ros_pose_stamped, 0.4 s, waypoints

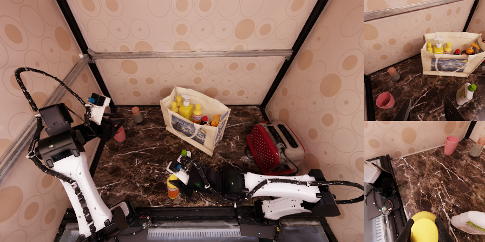R 103 90 240, 34 78 -53, 91 -41 -1, 30. L 255 296 434, 79 -46 -40, -50 -86 0, 45. Camera -129 60 881, 64 -1 -77, -1 -100 0
right_pose: {position: {x: 0.1031, y: 0.0903, z: 0.2403}, orientation: {x: -0.735, y: -0.475, z: -0.404, w: 0.267}}
right_gripper: {position: 0.0298}
left_pose: {position: {x: 0.2551, y: 0.2957, z: 0.4339}, orientation: {x: 0.809, y: -0.219, z: 0.527, w: 0.142}}
left_gripper: {position: 0.0450}

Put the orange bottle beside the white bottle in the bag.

right_pose: {position: {x: 0.1474, y: 0.0588, z: 0.3930}, orientation: {x: -0.743, y: -0.442, z: -0.425, w: 0.269}}
right_gripper: {position: 0.0000}
left_pose: {position: {x: 0.2554, y: 0.2957, z: 0.4340}, orientation: {x: 0.809, y: -0.220, z: 0.527, w: 0.142}}
